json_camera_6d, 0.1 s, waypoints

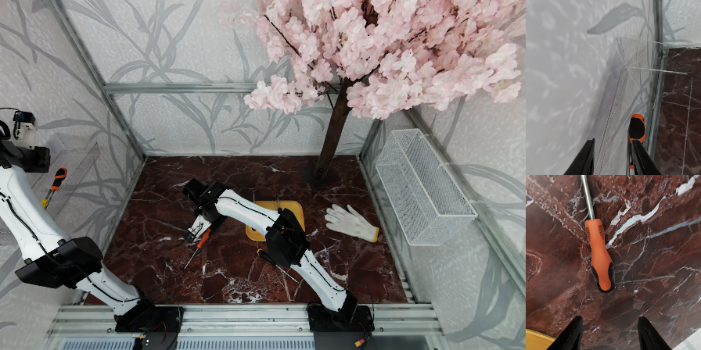R -202 179 887, -24 48 84, -78 -61 12, 50. L -631 -46 647, -45 -6 89, 89 5 45, 34. Camera 888, 0 -64 -77
{"right": {"position": [-0.202, 0.179, 0.887], "rotation": [-0.573, 0.628, -0.527, -0.783, -0.610, 0.124], "gripper": 0.050}, "left": {"position": [-0.631, -0.046, 0.647], "rotation": [0.078, -0.996, -0.033, 0.890, 0.055, 0.452], "gripper": 0.034}}

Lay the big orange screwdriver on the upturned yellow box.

{"right": {"position": [-0.219, 0.190, 0.883], "rotation": [-0.471, 0.677, -0.565, -0.846, -0.529, 0.072], "gripper": 0.050}, "left": {"position": [-0.632, -0.046, 0.647], "rotation": [0.079, -0.996, -0.034, 0.889, 0.055, 0.454], "gripper": 0.035}}
